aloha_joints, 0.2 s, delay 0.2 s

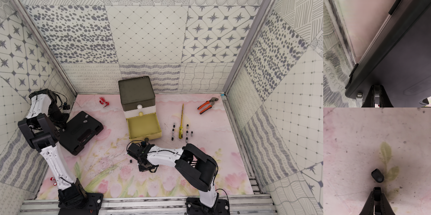R joints 62 109 66 -39 8 44, 183 -3 14, 16 5 -99, 30 -95 0, 11. L joints 28 134 121 -86 -5 27, 362 518 80, -17 0 -98, 2 -100 0, 9. Camera -91 -79 908, 61 2 -79, 4 -100 1
[0.497, 2.338, 2.120, -1.495, -0.086, 0.469, 0.09, 1.087, 1.900, 1.144, -0.687, 0.136, 0.762, 0.12]

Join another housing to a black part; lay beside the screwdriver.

[0.491, 2.343, 2.146, -1.523, -0.089, 0.469, 0.00, 1.088, 1.892, 1.151, -0.702, 0.137, 0.761, 0.00]
